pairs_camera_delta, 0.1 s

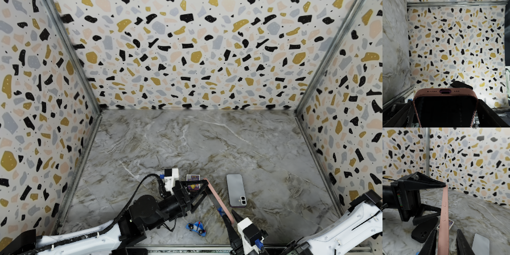R 108 249 588, -49 -65 58, 87 -43 24, 25. L 37 192 662, 88 -40 27, -4 -62 -79, 74. Camera 889, 1 -65 -76

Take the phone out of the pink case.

R: position x=+1 y=-4 z=-4 rotation rx=+0.0 ry=-1.1 rz=+2.2 grip=+1 | L: grip=-19
